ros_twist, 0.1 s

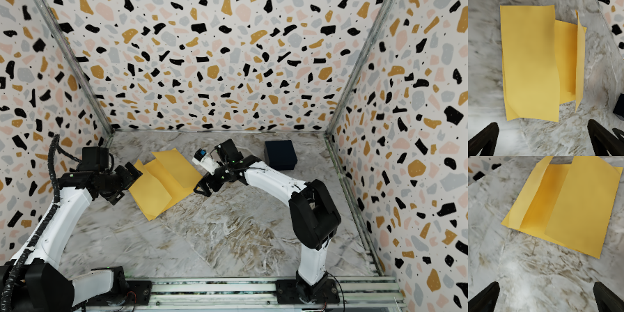R 336 48 148, 18 70 -69, 87 -44 -22, 92. L 307 296 179, 54 -14 -83, 57 -66 48, 92. Camera -145 -44 875, 64 -3 -77, -1 -100 2

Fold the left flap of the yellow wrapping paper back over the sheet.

finished: true
